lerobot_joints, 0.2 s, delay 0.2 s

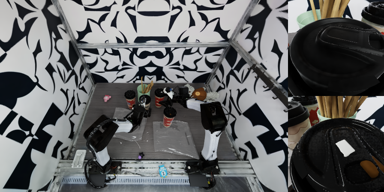R joints 11 119 73 8 -52 -31, 471 -82 116, 35 86 -37, 93 -38 0, 89. L joints -38 101 43 34 -21 -9, 398 64 111, 89 -25 -39, -27 -96 0, 89. Camera -127 59 895, 62 0 -78, 0 -100 0
{"right_j1.pos": 10.7, "right_j2.pos": 118.6, "right_j3.pos": 73.4, "right_j4.pos": 7.6, "right_j5.pos": -51.8, "right_j6.pos": -30.8, "right_grip.pos": 100, "left_j1.pos": -38.0, "left_j2.pos": 100.7, "left_j3.pos": 43.3, "left_j4.pos": 34.4, "left_j5.pos": -21.0, "left_j6.pos": -9.1, "left_grip.pos": 100}

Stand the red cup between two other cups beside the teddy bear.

{"right_j1.pos": 12.4, "right_j2.pos": 120.4, "right_j3.pos": 74.9, "right_j4.pos": 10.7, "right_j5.pos": -48.5, "right_j6.pos": -27.8, "right_grip.pos": 100, "left_j1.pos": -36.7, "left_j2.pos": 103.8, "left_j3.pos": 46.2, "left_j4.pos": 36.0, "left_j5.pos": -19.0, "left_j6.pos": -7.9, "left_grip.pos": 100}
